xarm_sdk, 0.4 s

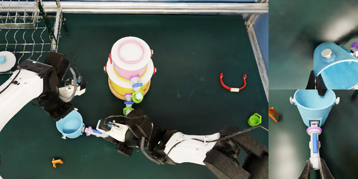R 220 41 38, 23 75 -63, 96 -29 1, 18. L 288 194 67, -8 -7 -99, -72 -69 10, 4. Camera -4 4 866, 43 -6 -90, -3 -100 5
right.set_servo_cartesian([220.2, 40.9, 38.2, 179.5, -51.1, 73.8])
right.set_gripper_position(164)
left.set_servo_cartesian([288.5, 193.9, 66.6, 174.1, 0.3, -46.4])
left.set_gripper_position(36)

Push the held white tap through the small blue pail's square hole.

right.set_servo_cartesian([219.4, 39.9, 35.4, 181.3, -50.7, 71.5])
right.set_gripper_position(47)
left.set_servo_cartesian([288.5, 193.9, 66.6, 174.1, 0.2, -46.4])
left.set_gripper_position(0)
